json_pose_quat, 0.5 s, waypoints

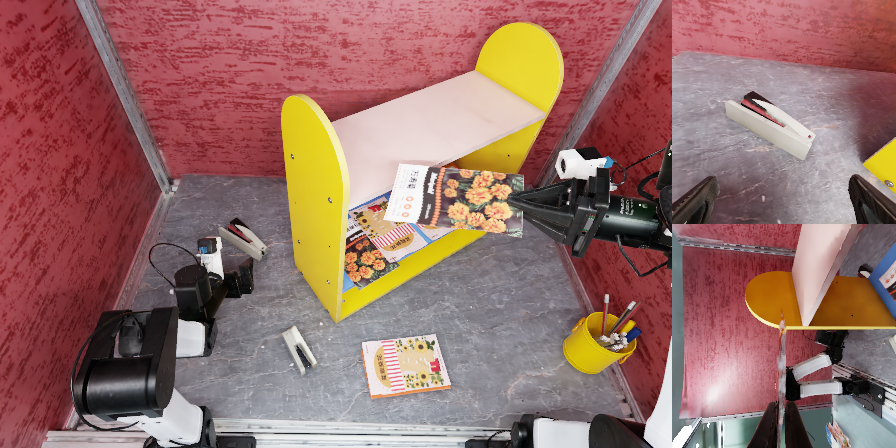R 219 -179 499, 38 90 -18, -1 -20 -98, 4. L 388 305 94, 94 -13 -32, -8 -99 15, 88. Camera -133 64 871, 64 -1 -77, 1 -100 2
{"right": {"position": [0.219, -0.179, 0.499], "rotation": [0.621, -0.759, 0.127, -0.149], "gripper": 0.004}, "left": {"position": [0.388, 0.305, 0.094], "rotation": [0.085, 0.814, 0.009, 0.575], "gripper": 0.088}}

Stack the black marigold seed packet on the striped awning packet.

{"right": {"position": [0.146, -0.128, 0.350], "rotation": [0.609, -0.793, -0.010, 0.009], "gripper": 0.000}}
